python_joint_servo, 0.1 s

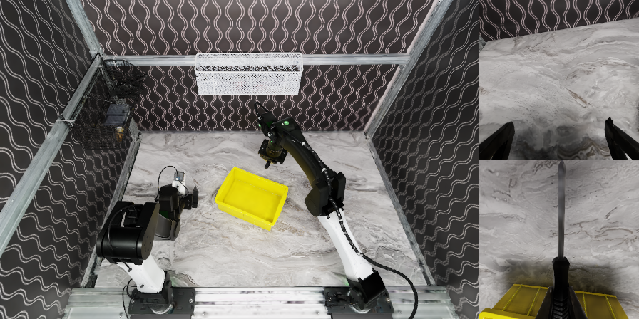R joints 28 153 161 -84 5 52, 492 -60 107, 25 4 -97, -40 -90 -15, 15. L joints -3 96 20 51 -1 6, 384 286 67, 90 -3 -43, -8 -99 -10, 93. Camera -135 65 910, 62 0 -79, 0 -100 0
right.servo_j([0.491, 2.668, 2.804, -1.461, 0.081, 0.911])
right.gripper.move(0.015)
left.servo_j([-0.056, 1.680, 0.351, 0.886, -0.014, 0.105])
left.gripper.move(0.093)

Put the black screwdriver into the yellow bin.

right.servo_j([0.513, 2.461, 2.448, -1.293, 0.069, 0.815])
right.gripper.move(0.000)
